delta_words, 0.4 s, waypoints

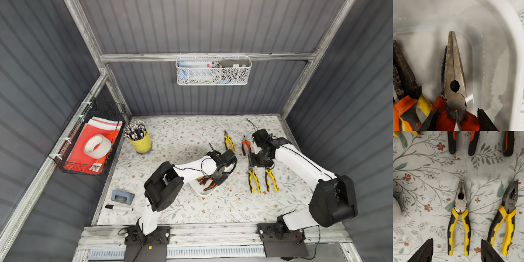R 303 771 388, 1 98 18, 100 -1 2, 51. L 102 830 341, 12 98 15, 62 5 -79, 40. Camera 884, -1 78 62, 100 1 0

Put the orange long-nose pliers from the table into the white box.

R right 0 tipaway 0 open 1 L left 6 down 12 away 4 tipaway 1 tipleft 2 open 15
